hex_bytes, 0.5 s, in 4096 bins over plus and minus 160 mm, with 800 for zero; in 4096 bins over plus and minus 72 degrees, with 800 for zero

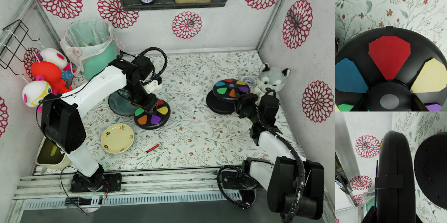R 281 679 520, -29 28 91, 6 96 -27, 33. L -91 676 453, 27 96 -2, 79 -23 -57, 52. Camera 832, -2 84 55, 100 2 0

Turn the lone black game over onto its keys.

6B57FA8C37EF7997DAFFF7FA8018068007FE7FCAC3
